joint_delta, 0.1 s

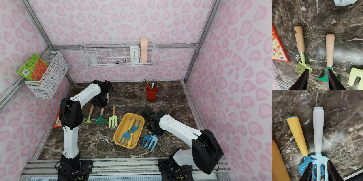R joints 38 74 48 -61 12 70, 184 -208 78, 18 -13 -98, -54 -84 2, 29. L joints -22 123 106 -80 -18 -22, 379 211 94, 1 33 -94, -1 -94 -33, 33. Camera -152 -79 873, 66 0 -75, -2 -100 -2

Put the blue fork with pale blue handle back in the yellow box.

R500500500500500500499 L504481514494505505501
